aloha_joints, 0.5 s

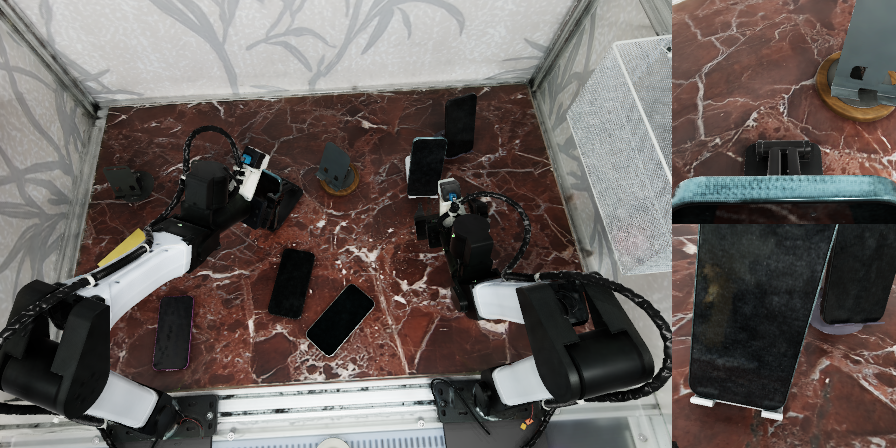R joints 10 93 20 50 10 -7, 381 -267 77, 92 -1 -40, 6 -98 18, 91. L joints -21 98 54 8 10 8, 420 106 110, 65 -45 -61, -56 -83 0, 71. Camera 13 -34 864, 39 0 -92, -5 -100 -2
[-0.373, 1.712, 0.935, 0.135, 0.167, 0.132, 0.78, 0.179, 1.623, 0.345, 0.869, 0.183, -0.128, 1.00]

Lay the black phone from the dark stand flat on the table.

[-0.389, 1.617, 1.051, -0.119, 0.120, 0.101, 0.33, 0.179, 1.623, 0.345, 0.869, 0.183, -0.128, 1.00]
